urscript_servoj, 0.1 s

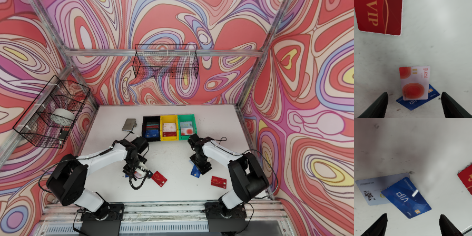R joints 28 89 52 -55 1 86, 210 -194 48, -2 -2 -100, -86 -51 3, 71. L joints -37 90 53 -55 0 87, 197 160 52, -3 2 -100, -84 54 4, 71. Camera -127 -58 908, 63 -1 -77, -1 -100 0
servoj([0.4807, 1.5617, 0.9026, -0.9675, 0.0105, 1.5049]) # right
rq_move(55) # right
servoj([-0.6392, 1.5732, 0.9336, -0.9641, 0.0040, 1.5243]) # left
rq_move(55) # left

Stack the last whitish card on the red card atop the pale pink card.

servoj([0.4908, 1.5709, 0.9253, -0.9597, 0.0136, 1.2659]) # right
rq_move(54) # right
servoj([-0.5859, 1.5365, 0.9130, -0.9490, 0.0014, 1.5686]) # left
rq_move(53) # left
